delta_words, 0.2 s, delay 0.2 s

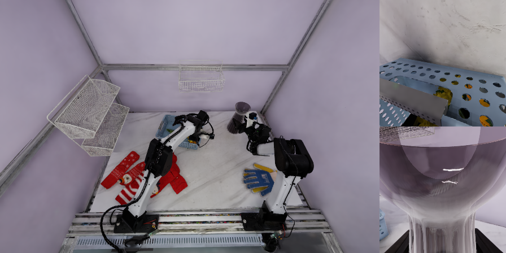R 321 635 591, -41 -4 91, 91 1 41, 71. L 42 730 518, 4 93 36, -23 36 -90, 42. Camera 795, 0 77 63, 100 -1 0

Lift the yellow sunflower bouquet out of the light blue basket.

R right 3 down 1 away 2 cw 1 close 11 L right 8 up 24 away 60 tipaway 14 cw 3 tipright 4 open 17
